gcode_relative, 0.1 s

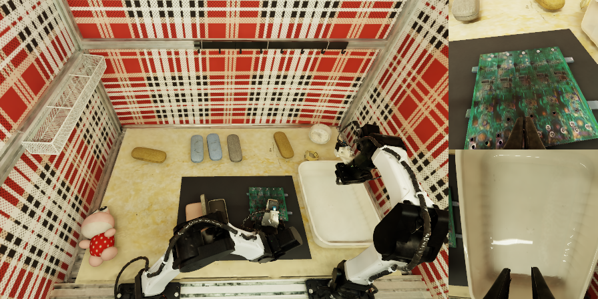R 314 -361 174, 16 2 -99, 9 -100 0, 19. L 251 -107 35, 87 -15 -48, -18 -98 -1, 3. Camera -128 80 895, 64 -3 -77, -2 -100 1

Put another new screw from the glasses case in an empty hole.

T1 G91 G1 X0.0 Y0.0 Z0.0 A0.0 B0.0 C0.0 S19.9
T2 G91 G1 X0.1 Y-0.5 Z0.5 A0.0 B0.0 C0.0 S0.0
